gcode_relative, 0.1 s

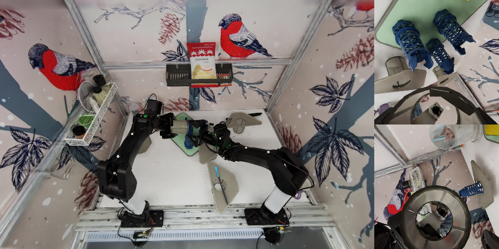R 375 60 242, 58 81 -10, -29 9 -95, 88. L 392 140 242, 42 -54 -72, 88 4 48, 77. Camera -131 70 880, 65 1 -76, -1 -100 -2

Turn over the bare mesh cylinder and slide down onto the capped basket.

T1 G91 G1 X8.5 Y-18.5 Z-2.7 A-1.1 B-1.0 C-2.8 S88.8
T2 G91 G1 X4.3 Y22.0 Z2.3 A6.6 B-3.0 C-1.1 S70.0
